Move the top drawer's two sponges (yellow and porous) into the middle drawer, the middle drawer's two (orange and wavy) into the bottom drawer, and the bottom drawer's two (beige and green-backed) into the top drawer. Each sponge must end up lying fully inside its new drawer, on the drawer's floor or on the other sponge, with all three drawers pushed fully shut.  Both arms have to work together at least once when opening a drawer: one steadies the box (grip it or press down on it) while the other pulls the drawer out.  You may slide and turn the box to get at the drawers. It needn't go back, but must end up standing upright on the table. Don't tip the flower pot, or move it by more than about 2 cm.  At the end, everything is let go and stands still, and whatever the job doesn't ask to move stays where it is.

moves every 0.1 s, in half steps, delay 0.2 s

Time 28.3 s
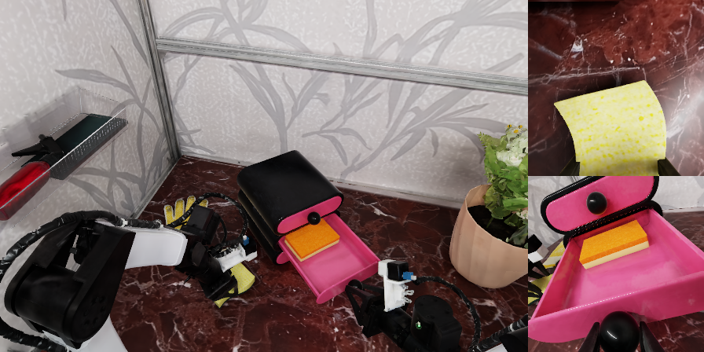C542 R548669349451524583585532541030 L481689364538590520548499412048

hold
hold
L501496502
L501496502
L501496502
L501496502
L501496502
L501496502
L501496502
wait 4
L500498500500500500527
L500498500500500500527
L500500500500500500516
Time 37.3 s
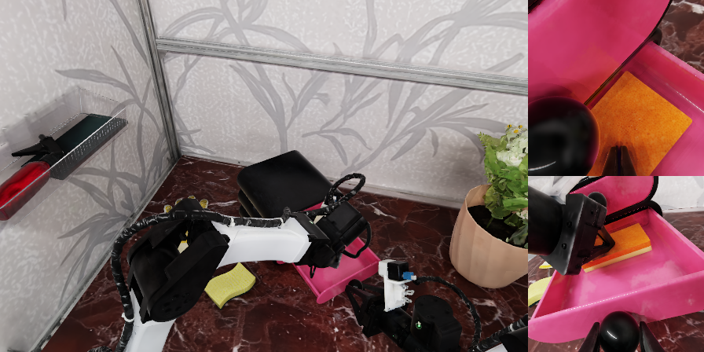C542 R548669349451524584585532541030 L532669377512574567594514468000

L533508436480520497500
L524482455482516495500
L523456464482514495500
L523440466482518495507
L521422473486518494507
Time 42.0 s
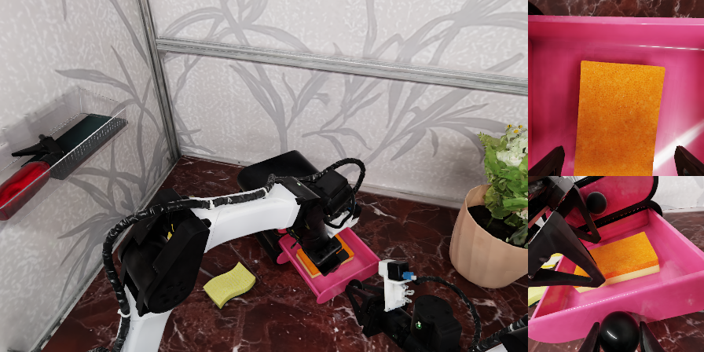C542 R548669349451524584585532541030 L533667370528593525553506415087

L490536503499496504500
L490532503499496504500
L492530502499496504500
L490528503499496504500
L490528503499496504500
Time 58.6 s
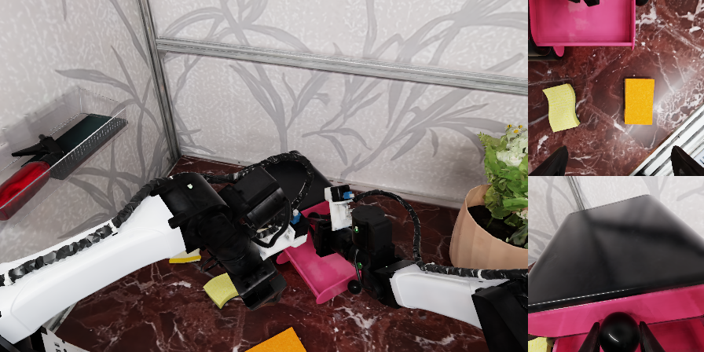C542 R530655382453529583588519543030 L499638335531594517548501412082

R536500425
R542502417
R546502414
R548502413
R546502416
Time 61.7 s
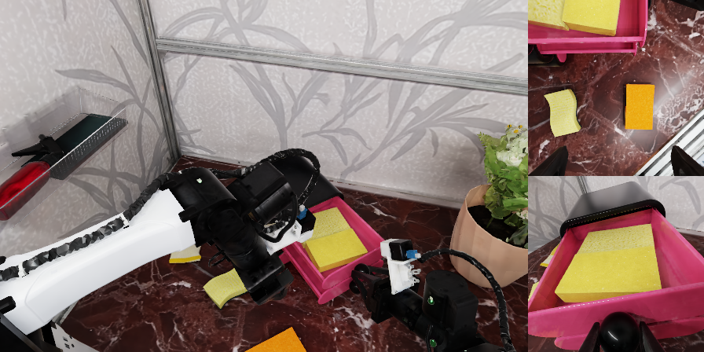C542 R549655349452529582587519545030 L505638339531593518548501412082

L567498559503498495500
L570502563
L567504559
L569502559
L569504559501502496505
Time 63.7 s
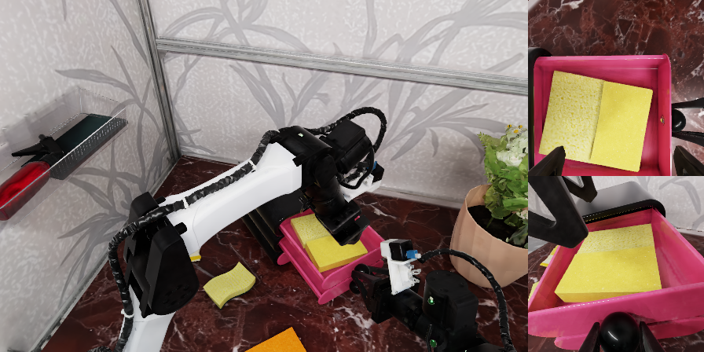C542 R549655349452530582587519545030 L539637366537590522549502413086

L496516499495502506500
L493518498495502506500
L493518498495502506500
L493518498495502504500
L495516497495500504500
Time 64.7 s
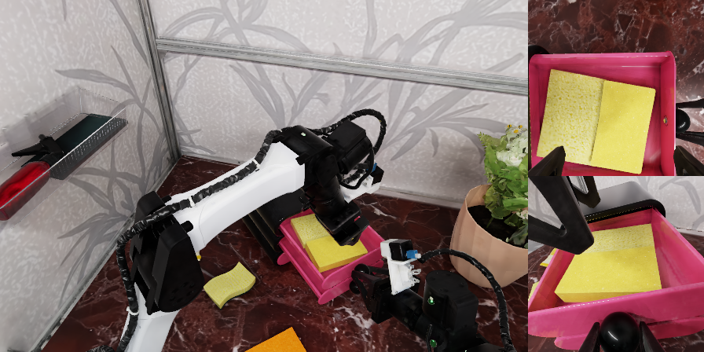C542 R549655349452530582587519545030 L538639366535592520548501413086

hold
hold
L503512497497508497500
L505526496494516495500
L509540495494526493492
L512538499494532487492
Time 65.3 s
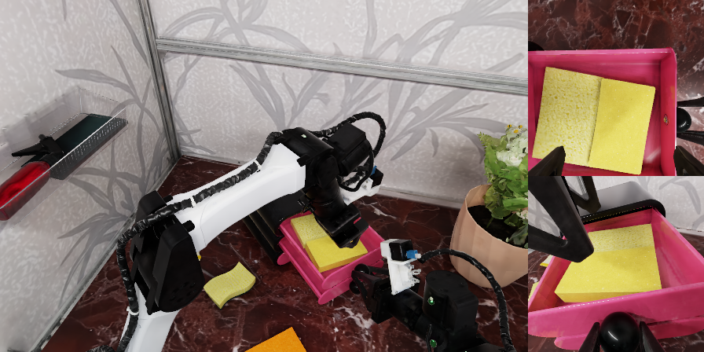C542 R549655349452529582587519545030 L538642365534593516546498411086

L517532501498526486495
L517524501502520487500
L520510503504514486500
L518504503507508488500
L516498506507506488500
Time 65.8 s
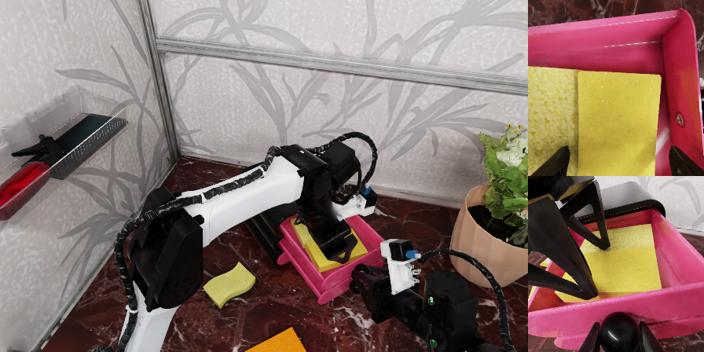C542 R549655349452529582587519545030 L537654364536593506535492407079

L512498507507504490500
L512494505505504490500
L509500504504502493500
L507506502502502493500
L506510500503502495500
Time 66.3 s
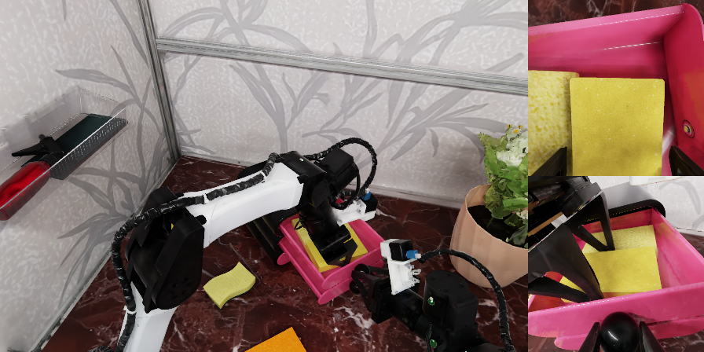C542 R549655349452529582587519545030 L539655364539592507534493406079

L506512500
L504510501
L504510501
L504510499
L502510499
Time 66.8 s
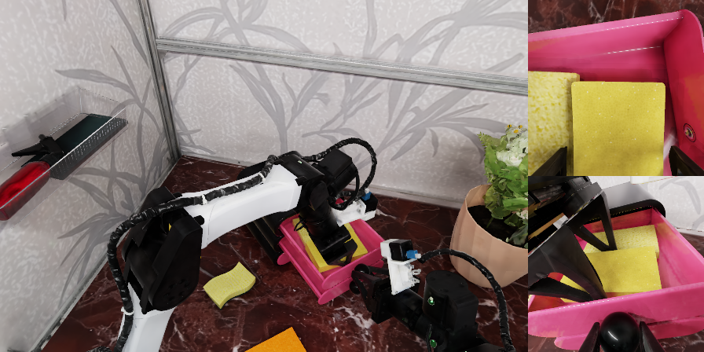C542 R549655349452529582587519545030 L539655365540591509534494406079

L502510499
L501510498
L501510498
L501510498
L501510498498502499471
L501510498498502499471
L500512494498502501484
L501506496498502501495
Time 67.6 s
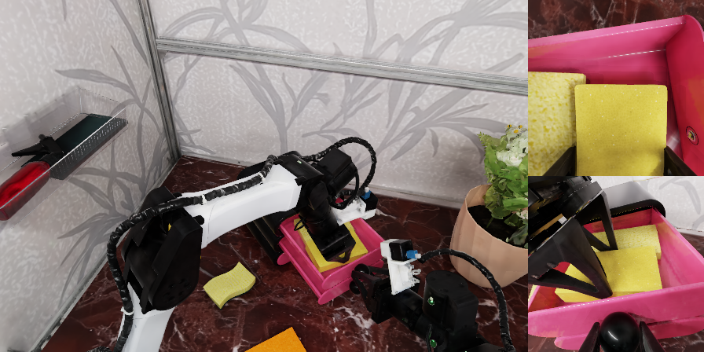C542 R549655349452529582587519545030 L539656365541591509534494406055

L501504496498502501495
L499504496498502501495
L501504496498502501505
L501504496
L501504496
L501504496
L501504496
L499504496
L499504496
L499502496
L499504496
L499502498
L499504498
L496468499
L490434501
L472398498500498500500
L456370498506494498500
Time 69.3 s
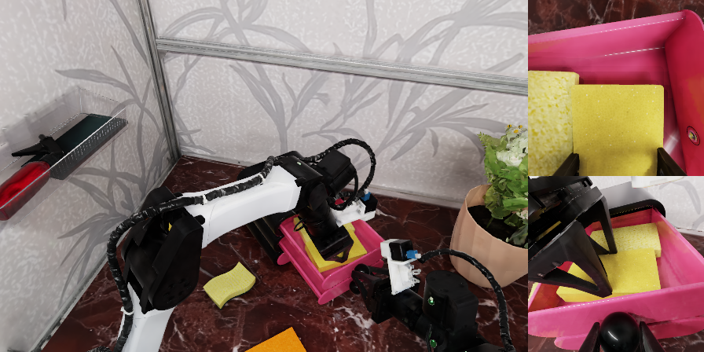C542 R549655349452529582587519545030 L539655364540591506532492406055

L430396489508490500500
L411418480511486501500
L400436471514484498500
L427446484516486497500
L431454493520484496500
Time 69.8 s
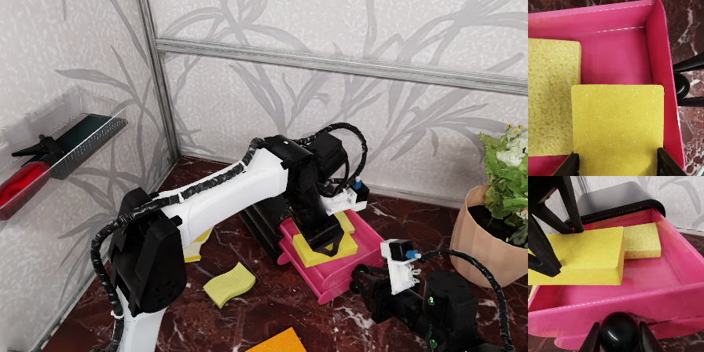C542 R549655349452529582587519545030 L528645358537593503534489407055

L434458501522482496500
L417466493520478498500
L437456504521480494500
L441460505525480493500
L440476503523480493500
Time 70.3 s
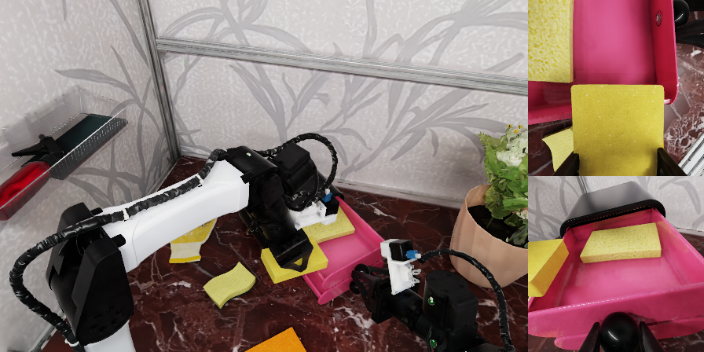C542 R549655349452529582587519545030 L512644351534594506539491408055

L426492495522478496500
L448480507522480496500
L467496516523484493500
L480518518522488491500
L477546513519488494500
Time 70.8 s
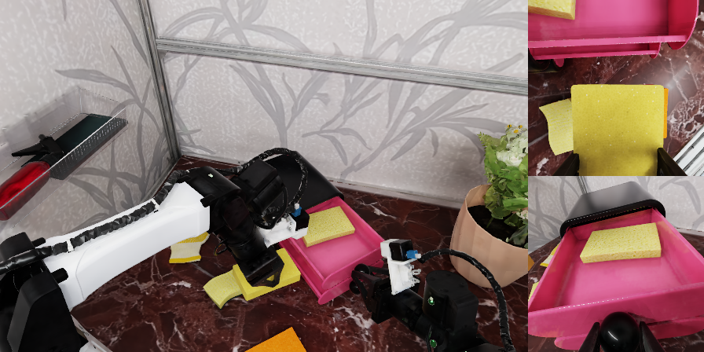C542 R549655349452529582587519545030 L502647346533594511545494411055

L485522521521488492500
L498514530524490489500
L503518532525490486500
L500538527524490489500
L501522531522490489500
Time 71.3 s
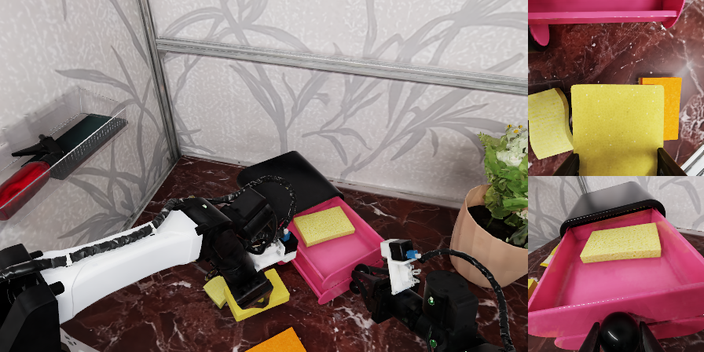C542 R549655349452529582587519545030 L496662342531595509545494411055

L506520536524490489500
L511522538525490486500
L508524535523490487500
L511526536524490489500
L517518545524490489500
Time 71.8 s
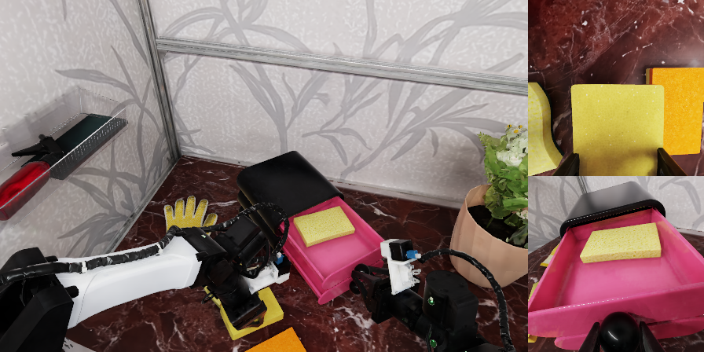C542 R549655349452529582587519545030 L493677338531595509545494411055

L520516546524490489500
L518512547520490490500
L517506545520490490500
L517500545521490492500
L516494541519490492500
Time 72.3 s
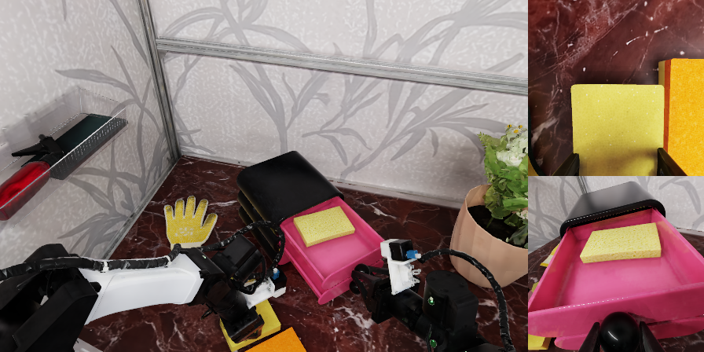C542 R549655349452529582587519545030 L493686339533594511545495411055

L514490542519490492500
L514490540517490493500
L511494538517490495500
L511496536515490496500
L511496536515490496500
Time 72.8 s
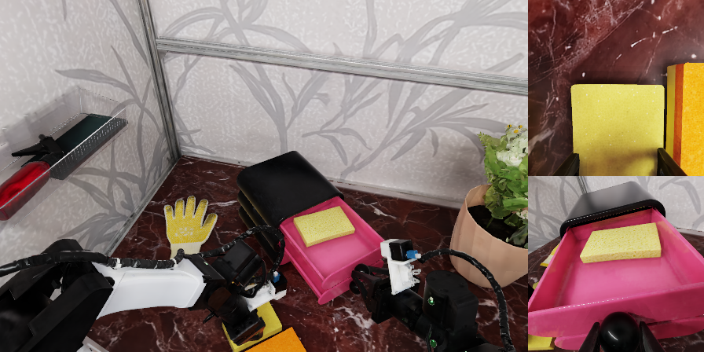C542 R549655349452529582587519545030 L494689340534593512545495411055

L508494533513490496500
L505492532514490498500
L505488530514490498500
L505488530514490498500
L505488530514490498500
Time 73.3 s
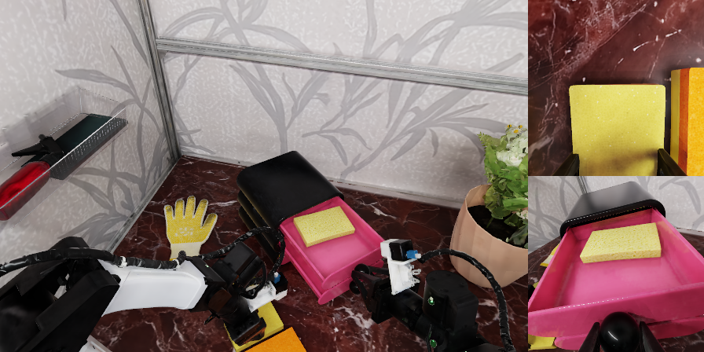C542 R549655349452529582587519545030 L495690340535593513545496411055

L505488530514490498500
L505488530514490498500
L503488530512490499500
L503488532514490498526
L505488530514490498526
L505488530512490499516
L507484529512492497500
L507484523510494497500
L507486517508496498500
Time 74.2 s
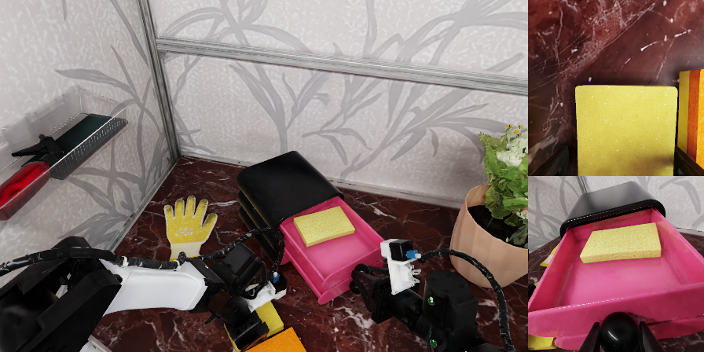C542 R549655349452529582587519545030 L495690342534592517548498412080

L506454513
L507424510
L510384507
L506370498
L498372486493502504500
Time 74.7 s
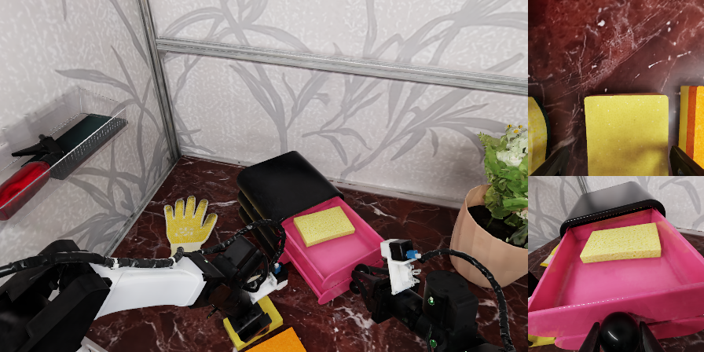C542 R549655349452529582587519545030 L497680346537590523550502413080

L491380478488502510500
L488384472487502512500
L488382472487502512500
L498396480488500510500
L509410487488496510500
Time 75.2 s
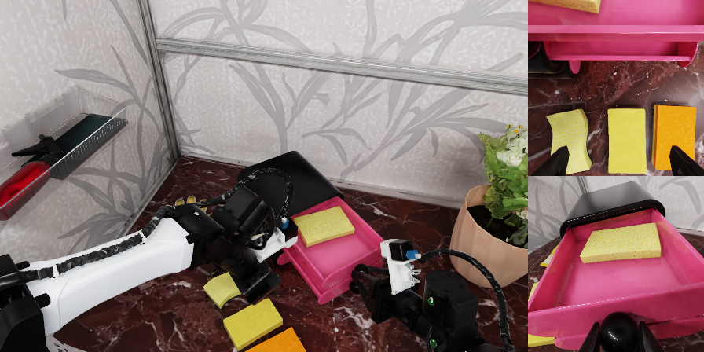C542 R549655349452529582587519545030 L501651350539588526551503414080

L523452501492484507495
L532482511497472505495
L543502525504464499490
L554504541509458495490
L565496558518454489490
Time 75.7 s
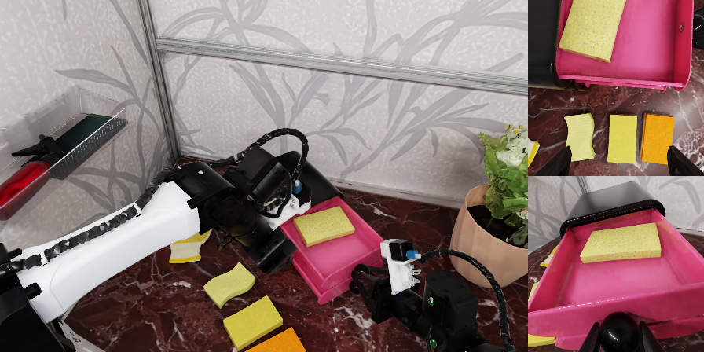C542 R549655349452529582587519545030 L507638352536588530559503419072

L572488567521452486490
L572486568524452483490
L573488570524452483490
L569500572521462486490
L567512572516472489490
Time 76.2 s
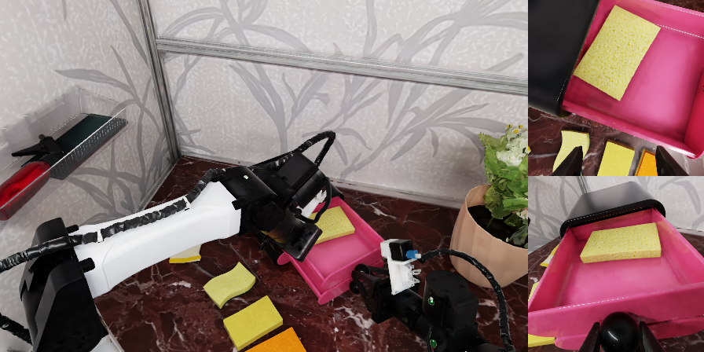C542 R549655349452529582587519545030 L519640362530583547579507439053

L544510552510482493490
L541520546508490493490
L541526548507496496490
L538522545505498496490
L531526549504500499490
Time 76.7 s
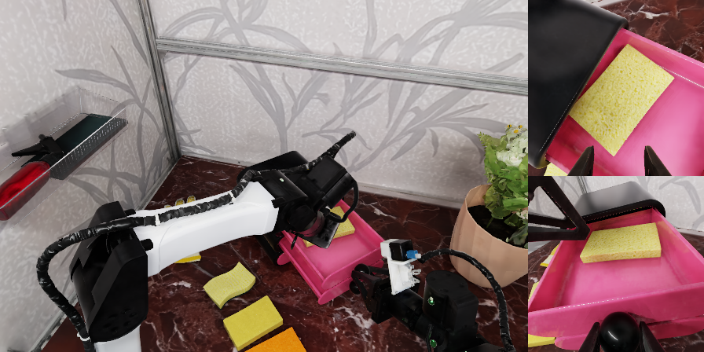C542 R549655349452529582587519545030 L529645372527579555585506448034

L516524554504500499490
L512510542503500497490
L507510540504504499490
L506510534502506499490
L506510536502508499492
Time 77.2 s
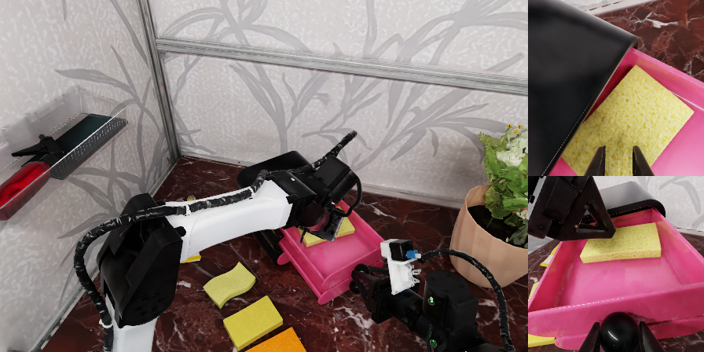C542 R549655349452529582587519545030 L531650380525579556587507452015

L506510527502506499494
L510506514500508500495
L514502504500508500500
L513510500500508500500
L513518500500508500500
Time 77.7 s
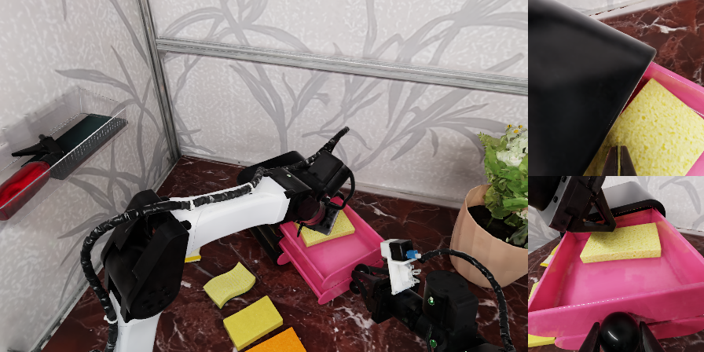C542 R549655349452529582587519545030 L530651385526578557587506452000

L511524501500506500500
L508532498499506502500
L505540496497506505500
L503542495497506505500
L505538494497506505500
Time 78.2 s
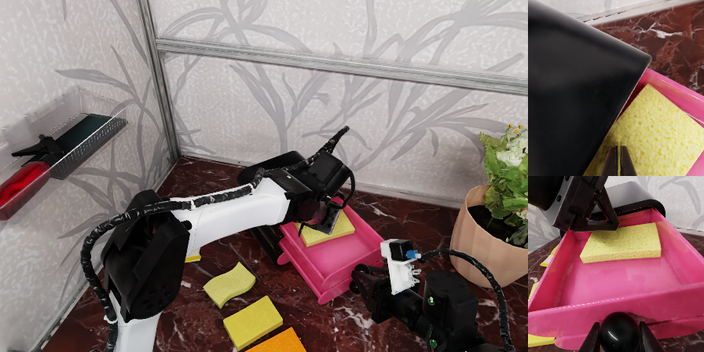C542 R549655349452529582587519545030 L531651385527577558587506452000

L503532495497506505500
L505524496497506503500
L505524496497506503500
L503524495497506505500
L503526495495506506500
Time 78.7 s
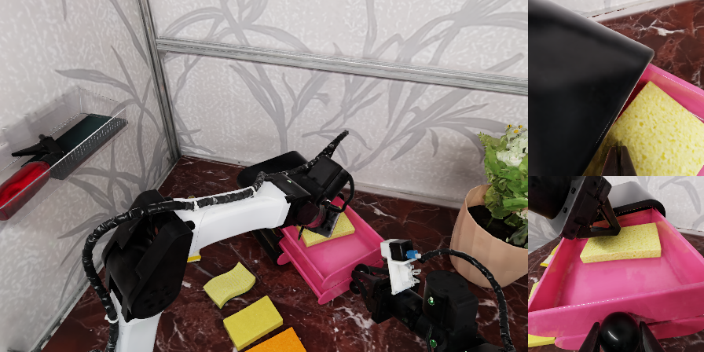C542 R549655349452529582587519545030 L531653386528576558587505452000

L500524494495506506500
L500518494497504503500
L500512494
L499510496
L498508494
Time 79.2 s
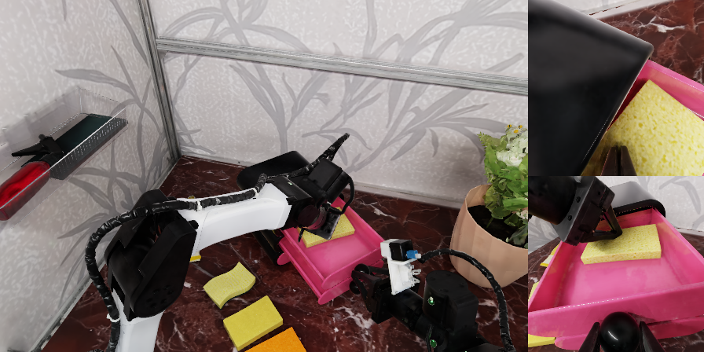C542 R549655349452529582587519545030 L532655386528577558586507450000

L498508494
L499506496
L499506496
L497506497
L496506495
L497506497
L497506497
L497506497
L497506497
L497506497
L497506497
L497506497
L497506497
L497504497
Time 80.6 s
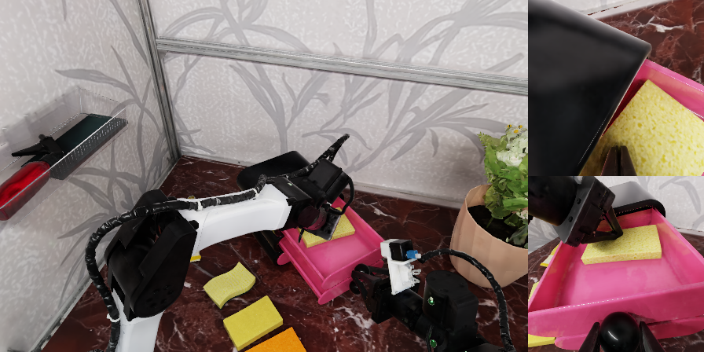C542 R549655349452529582587519545030 L532655385528577557586506449000

L497504497
L510504476497504503500
L524504455495506504500
L536504437493510506500
L549504417490514507500
L556506406488518508500
L554508407488516508500
L538510437489510505500
L522508462492506502500
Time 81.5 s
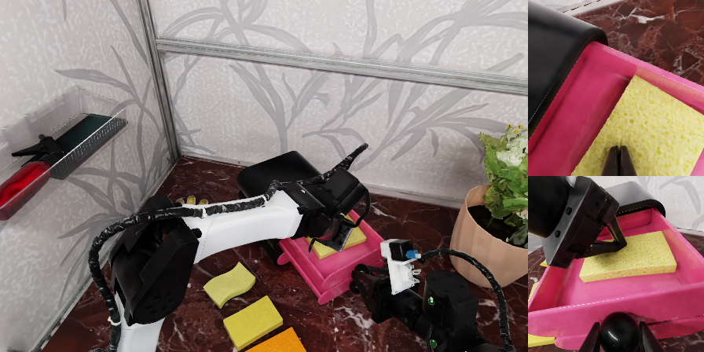C542 R549655349452529582587519545030 L539655374530579554582508444000

L512482484494502502500
L512456490
L510438491494506502508
L507426496498508499508
L505422496497518497526
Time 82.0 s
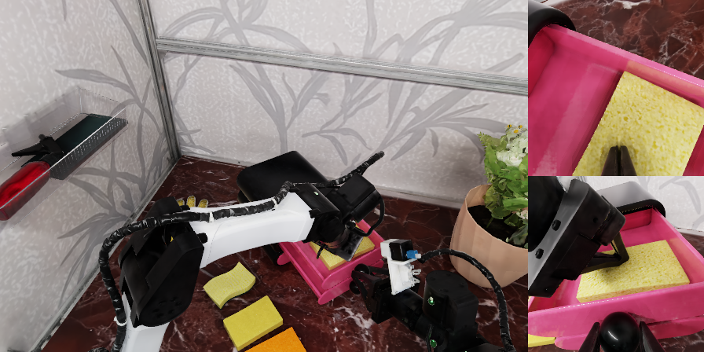C542 R549655349452529582587519545030 L540655370527584547580508441001

L504424499497526497522
L503428497495534497534
L498432501496538499523
L498434501496542499535
L497436497496544499524
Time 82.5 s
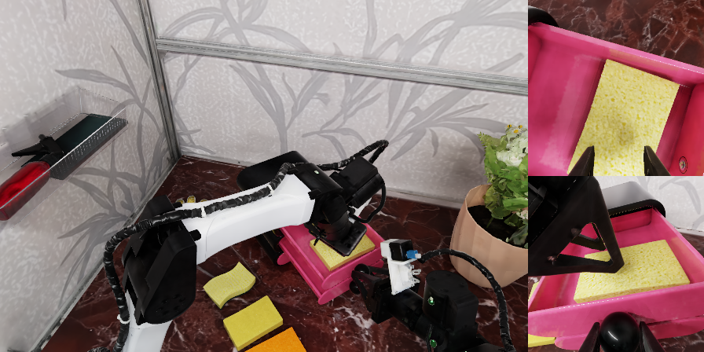C542 R549655349452529582587519545030 L539648366529590533570504429049

L499438496498540499528
L501442496497538497516
L504450501503526495509
L508456506506516492500
L509460510510508491500
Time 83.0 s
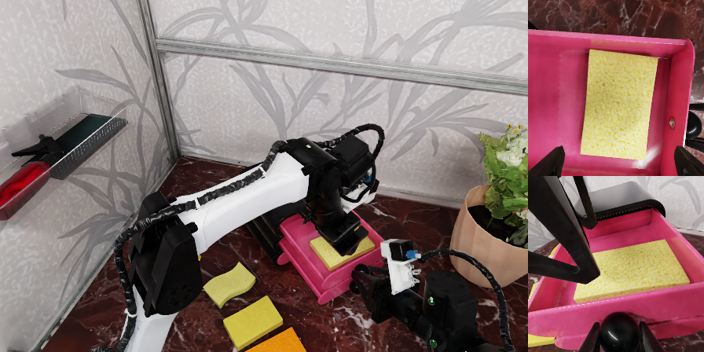C542 R549655349452529582587519545030 L537644364530594518553499415087

L513458517513504488500
L517454522514502485500
L519454523514502485500
L517456522514500485500
L513468517511500488500
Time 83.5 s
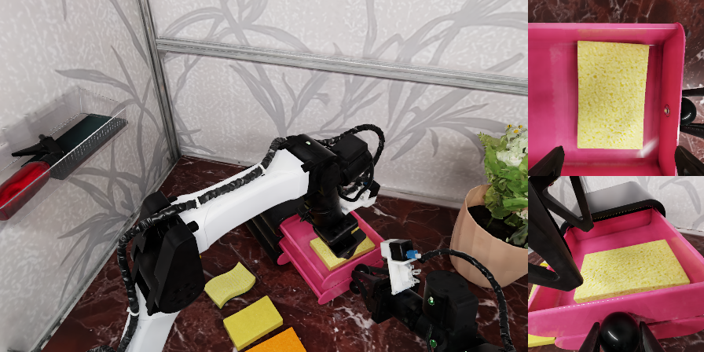C542 R549655349452529582587519545030 L536643363530594516549499413088

L507482510508500493500
L502486508505500496500
L499488504
L499488502
L498490501
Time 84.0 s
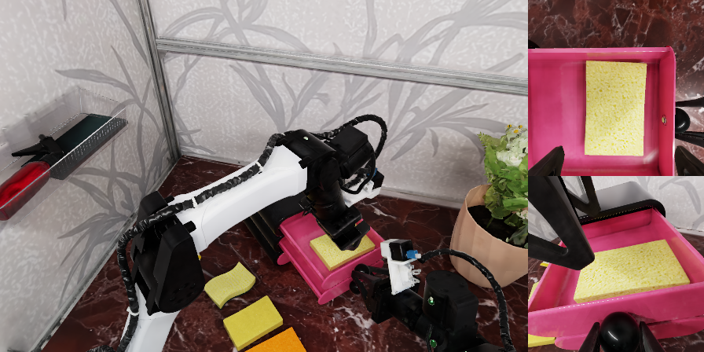C542 R549655349452529582587519545030 L538640365534592519549500413088

L498490501
L498492499
L498494499
L498494499
L498494499
L498496499
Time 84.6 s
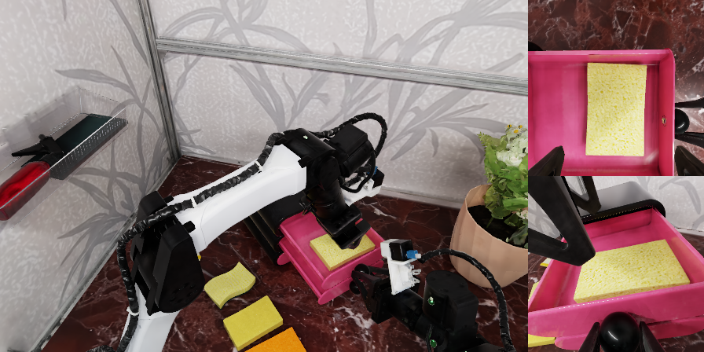C542 R549655349452529582587519545030 L538640365535592519549500413088

hold
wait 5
L512526507500502500500
L523548516500504500500
L523548516
L526566517
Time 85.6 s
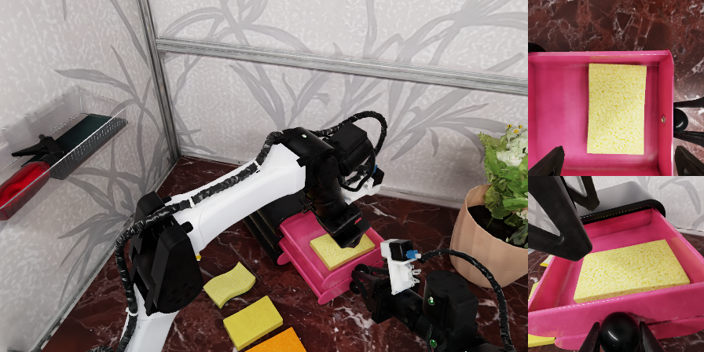C542 R549655349452529582587519545030 L539639366536591520549501413088

L528576517497504503500
L526586517495506504500
L523586514495504506500
L515582510495504506500
L512574507495502504500
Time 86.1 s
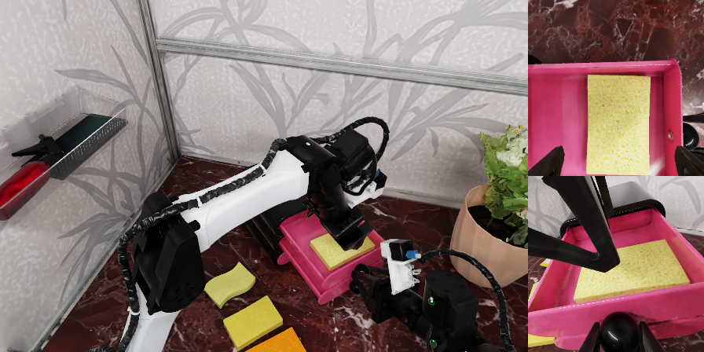C542 R549655349452529582587519545030 L541644368537591521547501412088

L512568505495502504500
L512556505
L510552505
L509554504
L507562502495502504500
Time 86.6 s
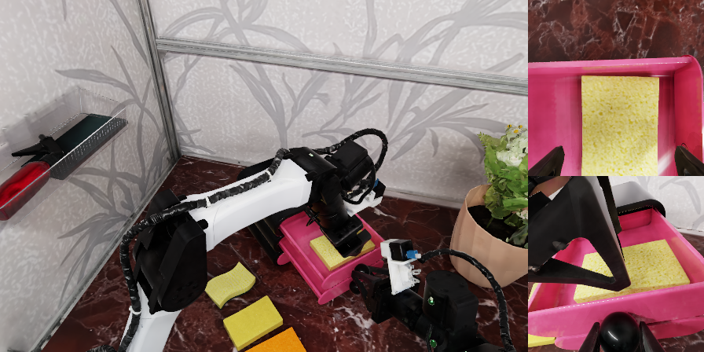C542 R549655349452529582587519545030 L542649368537591521547502412088

L507558502495502504500
L507550502
L507542502
L507540502
L504542501495502504500
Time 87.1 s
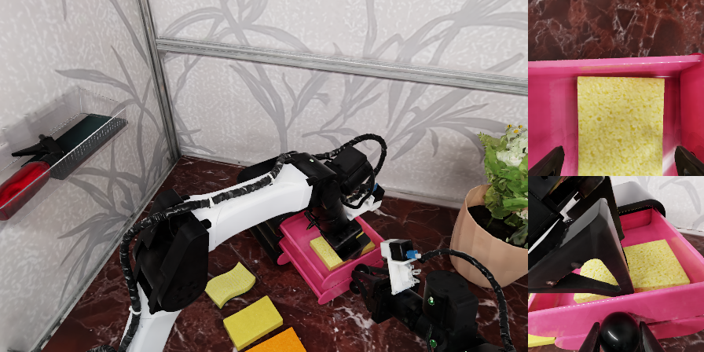C542 R549655349452529582587519545030 L542652368537591521547502412088

L504538499495502504500
L502532499495502504500
L501518498
L502504499
hold
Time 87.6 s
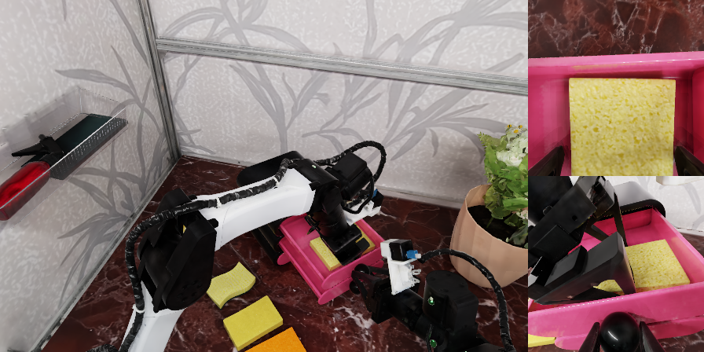C542 R549655349452529582587519545030 L543657369535592519546501411088

L501498498500500500469
L501498498500500500469
L500498500500500500483
L500498500
L499498498
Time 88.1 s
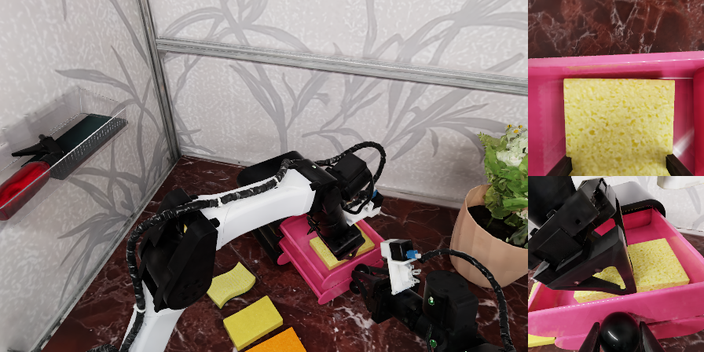C542 R549655349452529582587519545030 L543657369535592519546500411062

L501498498
L500498500500500500506
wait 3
R502500499500500500506 L496470501
L492440502
L493432504
L480422497
L464430490
L454428484495498506500
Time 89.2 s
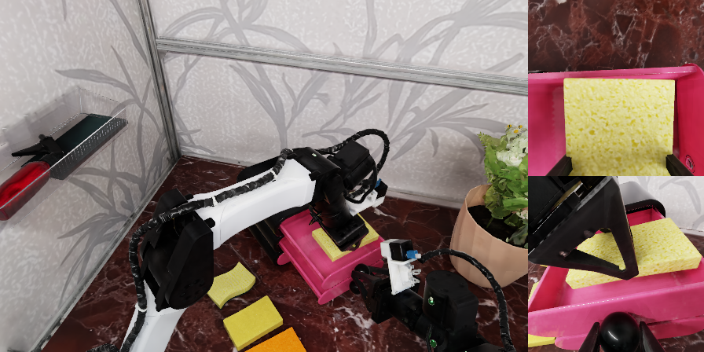C542 R549655349452529582587519545030 L544648370538590520546501411062

L436442473
L421458458
L405472447
L429466458
R489500518 L438462466506498492500
